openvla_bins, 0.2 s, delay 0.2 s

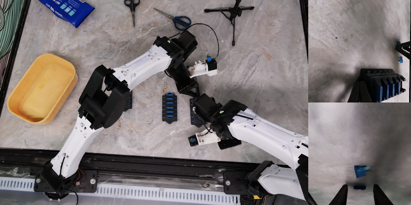R 240 106 829, 30 24 92, -24 -92 32, 37. L 148 -28 873, 58 60 55, 10 62 -78, 0. Camera 845, -3 -31 -95

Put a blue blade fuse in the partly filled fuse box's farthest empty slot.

128 128 128 128 128 128 104 128 128 128 128 128 128 0
